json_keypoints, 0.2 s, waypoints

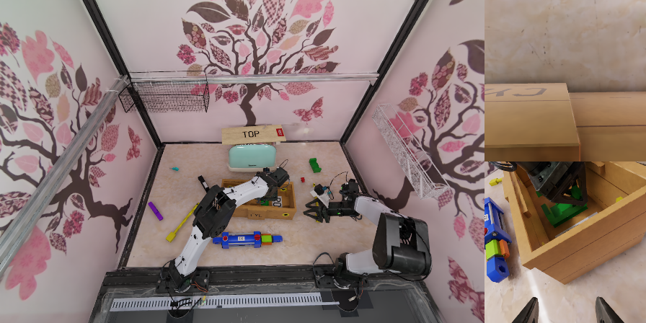R 247 -217 92, 25 81 -52, 83 -46 -32, 49. L 350 -43 44, 37 -4 -93, -8 -100 1, 36. Camera -128 71 888, 64 -1 -77, -2 -100 -1
{"right": {"points": [216.8, -314.7, 154.9, 218.5, -201.2, 103.0, 275.7, -232.9, 81.3]}, "left": {"points": [305.2, -38.2, 155.3, 347.5, -70.7, 44.2, 352.1, -15.1, 43.7]}}

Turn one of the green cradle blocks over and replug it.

{"right": {"points": [216.9, -314.8, 154.8, 218.4, -201.1, 103.1, 275.9, -232.8, 81.4]}, "left": {"points": [306.7, -39.2, 147.9, 349.7, -66.8, 36.9, 353.3, -21.4, 36.4]}}
